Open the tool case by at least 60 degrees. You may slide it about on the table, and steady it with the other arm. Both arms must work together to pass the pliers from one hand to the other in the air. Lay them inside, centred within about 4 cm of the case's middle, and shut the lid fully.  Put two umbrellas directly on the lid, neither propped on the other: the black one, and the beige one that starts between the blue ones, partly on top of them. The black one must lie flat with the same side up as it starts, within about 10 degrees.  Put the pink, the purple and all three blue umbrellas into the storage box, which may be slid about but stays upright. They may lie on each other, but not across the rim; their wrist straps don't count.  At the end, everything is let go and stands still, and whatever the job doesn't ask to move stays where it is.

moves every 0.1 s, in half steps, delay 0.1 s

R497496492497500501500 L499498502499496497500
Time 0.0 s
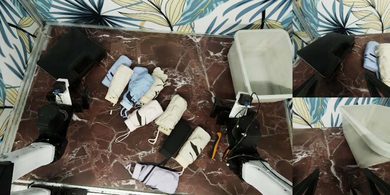C571 R583667306516540590599498483094 L434663319504528596600506494094

R495494482 L496496503500490496500
R493482461490502502500 L491492509498476490500
R486470442487502505500 L488484516498464486500
R478468427482502505500 L480476522497454483500
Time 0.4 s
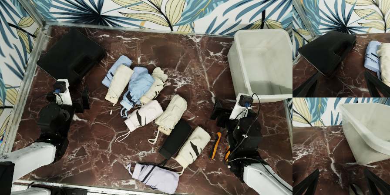C571 R582665303516542589599497484094 L434664319500530595600504499094

R476482417476502504500 L473472523498448481500
R471506414468496502500 L466474519497442479500
R468518415465490498500 L464476514497440479500
R458518422467478495500 L465476512497440479500
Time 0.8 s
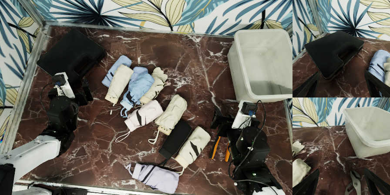C571 R577658293512547588599499487094 L433661323482533593598496520094

R450514429470470492500 L464480509495440478500
R439508434475460492500 L463486507493440479500
R432502440478452489500 L464492505492438480500
R426496441480448490500 L466502501489440481500
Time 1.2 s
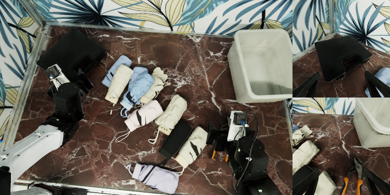C571 R570660282502558582600495501094 L430655328463536586588485545094

R425492443483446489500 L468508498486440482500
R424492442485446490500 L467508495486440482500
R424492442485446490500 L468506493486442484500
R424492441485446490500 L464524491487456489500
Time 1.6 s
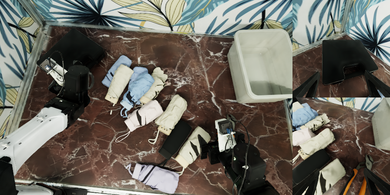C571 R560660275486564576597492524094 L428653331448543574574478564094

R426490441485446490500 L461542488488468497500
R429488441487448491500 L466542483488480501500
R429488441487448491500 L475526488492486503500
R429488441487448491500 L482506491497490505500
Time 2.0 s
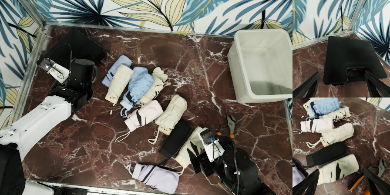C571 R547659265469571563585491553094 L425658332440550563561477576094

R429488441486448493500 L487498494500492504500
R431490441486448493500 L487498494499494506500
R432490440486448493500 L487498494499494506500
R432488440486446493500 L489498495497494505500
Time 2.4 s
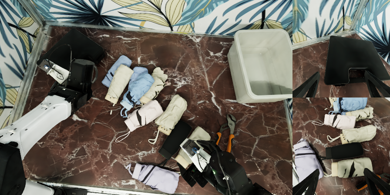C571 R537659256457577548568492573094 L424658331439550562559477577094

R430486439487446494500 L491500496
R432488440487448494500 L494500499
R432492438487450494500
R438502445490460497500 L499496502
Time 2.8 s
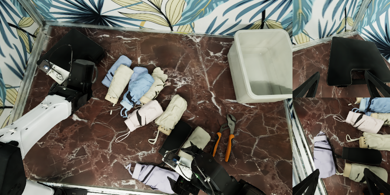C571 R526659248451582529546496589094 L423658331436549560558480579094

R446512451492468498500
R461512465495480502500
R467514477498488504500
R472516484500494504500
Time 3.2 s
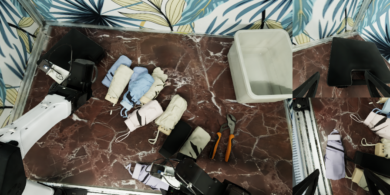C571 R519662241450585518531499595094 L423658331436549559558480579094

R477524484
R481524489
R484518492
R487512496
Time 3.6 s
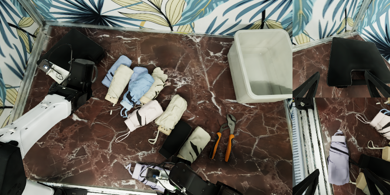C571 R516665238449585515528499596094 L423658331436549559558480579094

R488512497
R488514497
R489518495
R491514496
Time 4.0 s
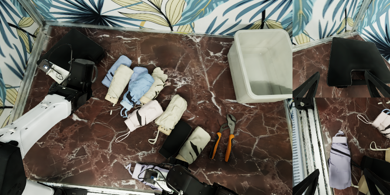C571 R515667238449584516528499596094 L423658331436549559558480579094

R494508499
R495502502
hold
hold
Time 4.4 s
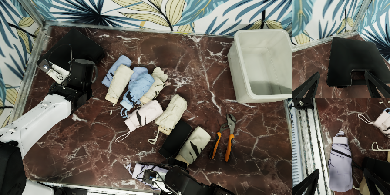C571 R514668237449584516529499596094 L423658331436549559558480579094

hold
hold
hold
hold
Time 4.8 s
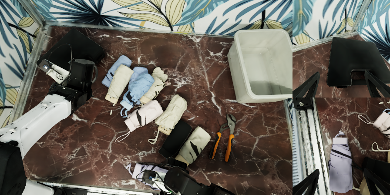C571 R514668237448584516529499596094 L423658331436549559558480579094

hold
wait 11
R492502503498496499500 L500502500
R481506506499494497500
R459510515498490495487 L500506500
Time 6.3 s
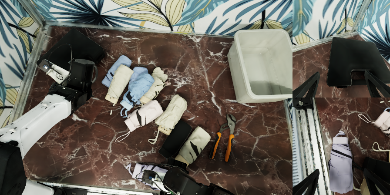C571 R514669237450585515529500596094 L423658331436549559558480579094

R438504525500484496487 L498508499
R436494526502484501492 L498516499
R448492519504486506500 L498526499
R470500507503490508500 L496540498
